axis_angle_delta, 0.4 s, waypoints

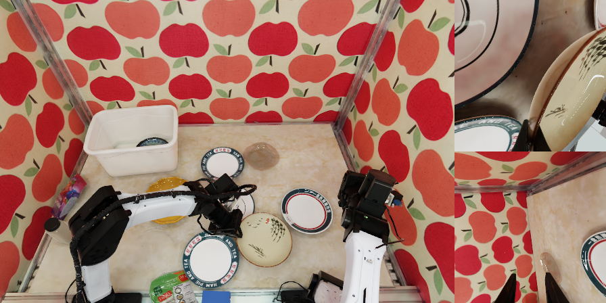R 288 -413 220, 86 -22 -46, -45 11 -89, 32. L 187 -86 62, -18 -53 -83, -18 -81 55, 6. Camera -140 -54 858, 64 0 -76, -1 -100 -1

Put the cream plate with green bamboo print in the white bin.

right position: 0.0 0.0 0.0; rotation: 0.41 0.89 0.19 0.1; gripper: 3.3
left position: 0.6 -1.6 2.5; rotation: -0.94 -0.29 -0.18 5.4; gripper: 0.0
